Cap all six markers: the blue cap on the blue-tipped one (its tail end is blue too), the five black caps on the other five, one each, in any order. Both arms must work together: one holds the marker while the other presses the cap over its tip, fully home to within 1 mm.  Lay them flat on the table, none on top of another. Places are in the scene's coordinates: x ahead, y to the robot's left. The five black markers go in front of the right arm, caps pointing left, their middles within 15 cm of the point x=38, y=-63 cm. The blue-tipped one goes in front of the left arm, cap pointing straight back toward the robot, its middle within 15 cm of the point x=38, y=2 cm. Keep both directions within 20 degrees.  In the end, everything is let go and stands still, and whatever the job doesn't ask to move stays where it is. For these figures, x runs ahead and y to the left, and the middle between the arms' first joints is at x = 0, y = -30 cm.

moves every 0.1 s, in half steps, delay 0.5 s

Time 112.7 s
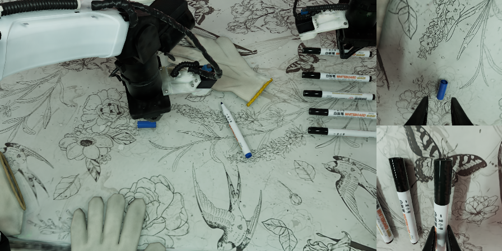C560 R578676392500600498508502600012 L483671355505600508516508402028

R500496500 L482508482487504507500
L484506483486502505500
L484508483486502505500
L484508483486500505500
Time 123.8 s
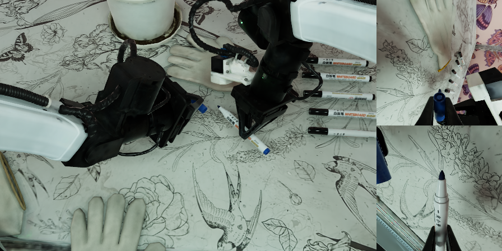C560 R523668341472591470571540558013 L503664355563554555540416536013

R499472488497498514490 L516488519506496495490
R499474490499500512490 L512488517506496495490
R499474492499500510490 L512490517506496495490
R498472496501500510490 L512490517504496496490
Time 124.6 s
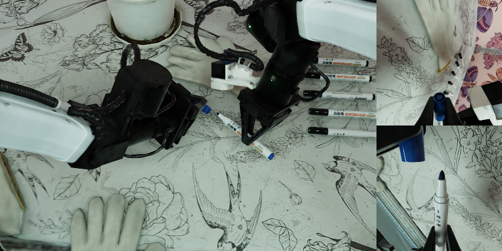C560 R524667338468588464563548561013 L505664355562554556538416538013

R498498502
R498500504
R498500504
R498500504
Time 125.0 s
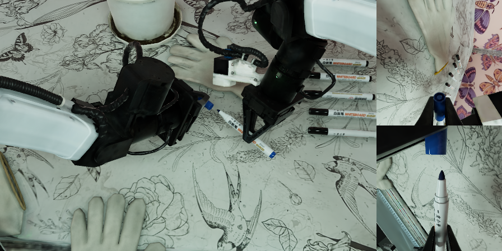C560 R524664337464586464561551561013 L506663357562552558536415537013

R498500504
hold
hold
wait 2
L502500498
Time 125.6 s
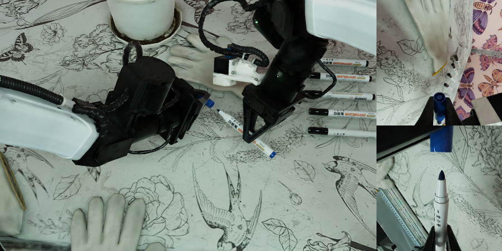C560 R523664337464586464561551561013 L506663358562552559536414537013

L504498498
L505500493
L507500491
L509502487
L513502485
L516502482
L518502480
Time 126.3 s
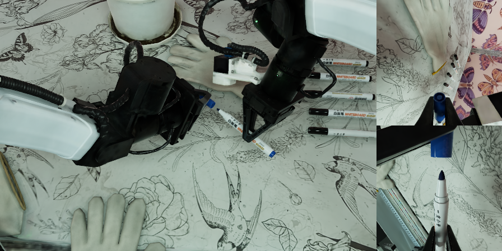C560 R523663338464586464561551561013 L507663357563551558536414537013

L515502485
L513500487
L511502487
L513500487
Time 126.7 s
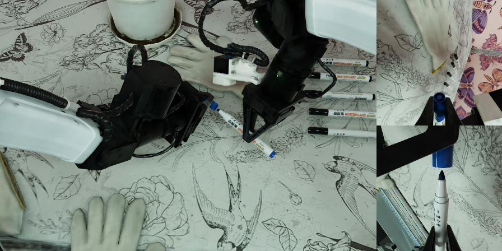C560 R523663337464586464561551561013 L509663355562551559536414536013

L513500487
L507500491
L504500496
L502500496
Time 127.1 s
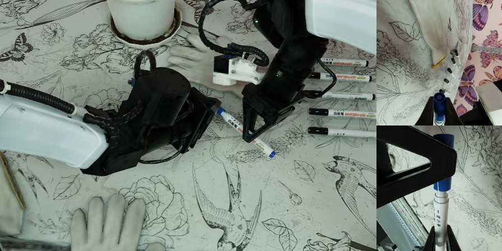C560 R523663337464586464561551561013 L511663353562551559537414536013

L502500496
L504500496
L502500496
L502500496
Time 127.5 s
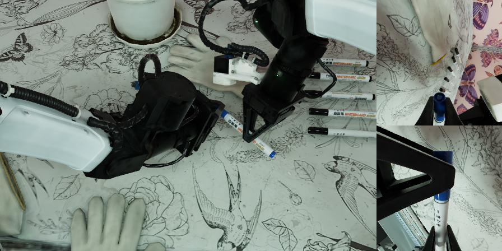C560 R523663337464586464561551561013 L512663352562552559537414536013

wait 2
R488498517509500505490 L515498485498508496490
R475496534515500513490 L527496471495516494490
R465492550524502518490 L538492456493524491490
R456488564530502523490 L549490443493532489490
R445482578537502529490 L560486430491538487490
R434478593544502536490 L568484415488546483490
R436478590543502534490 L567484419488546483490
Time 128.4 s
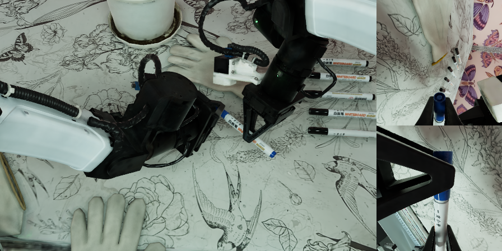C560 R524663337464586464561551561013 L512663352562552559537415537013

R436478590543502534490 L567484419488544483490
R452484571533502527490 L550488439491534487490
R467492549524502518490 L534492461493524491490
R481496532515502511490 L522494478497514494490
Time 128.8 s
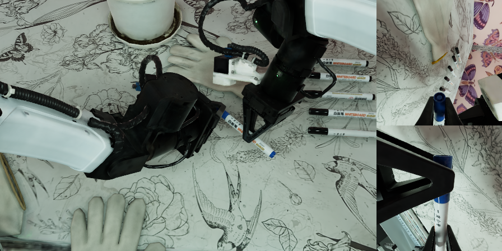C560 R523663337464586464561551561013 L513663351562552559537415537013

R493500513506500503490 L507498493500506498490
R500500504502500500490 L500498500500502500490
R508500495498500496490 L493500507502498500490
R506500495 L495500507502498500516
R504502500 L495500507502498500516
R504502500 L495500507502498502513
R505500493 L495500507
R505498489 L495500507
R505498489494500499490 L495500507
R505498489494500499490 L484492496
R505498487494500499490 L473484487
